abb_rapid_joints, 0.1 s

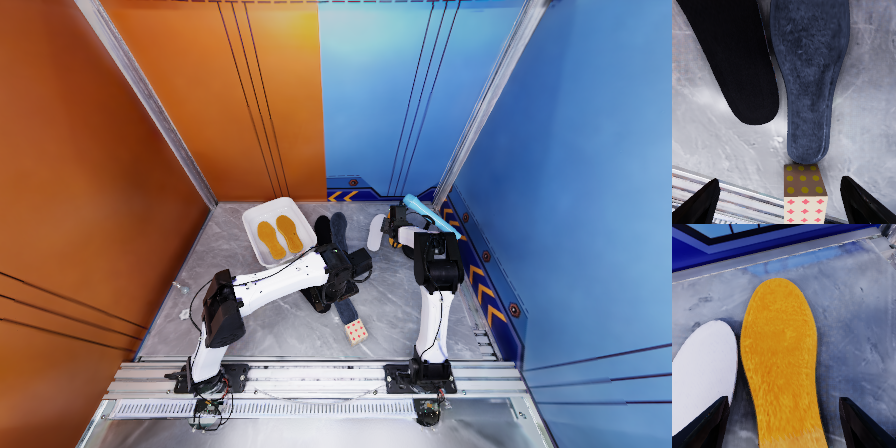R joints 1 129 83 0 14 13, 565 -334 40, 70 -24 -68, -31 -95 1, 77. L joints -62 123 111 -78 -2 -86, 202 -55 114, 4 3 -100, 42 -91 -1, 89. Camera -61 -64 788, 65 0 -76, 0 -100 -1
T_ROB_R: MoveAbsJ [1.3,128.6,82.9,0.4,14.3,13.1], vmax, fine, tool0;
T_ROB_R: g_MoveTo 76.9;
T_ROB_L: MoveAbsJ [-61.5,122.7,111.0,-78.4,-2.2,-85.6], vmax, fine, tool0;
T_ROB_L: g_MoveTo 88.8;

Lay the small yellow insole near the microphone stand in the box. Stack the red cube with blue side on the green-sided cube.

T_ROB_R: g_MoveTo 76.5;
T_ROB_L: MoveAbsJ [-65.5,125.5,114.2,-78.7,-0.2,-90.9], vmax, fine, tool0;
T_ROB_L: g_MoveTo 89.1;
